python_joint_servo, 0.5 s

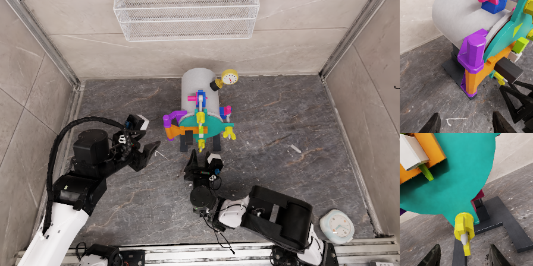R joints 65 122 46 72 65 30, 322 15 109, 100 -1 -4, -2 -89 -45, 50. L joints -11 62 50 -22 23 15, 319 166 245, 66 -56 -50, -64 -77 0, 50. Camera 33 30 838, 45 -2 -89, -4 -100 0
right.servo_j([1.133, 2.132, 0.810, 1.261, 1.133, 0.525])
right.gripper.move(0.050)
left.servo_j([-0.197, 1.074, 0.878, -0.380, 0.404, 0.268])
left.gripper.move(0.050)

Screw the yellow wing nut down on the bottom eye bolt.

right.servo_j([1.180, 2.081, 0.770, 1.235, 1.196, 0.516])
right.gripper.move(0.051)
left.gripper.move(0.051)
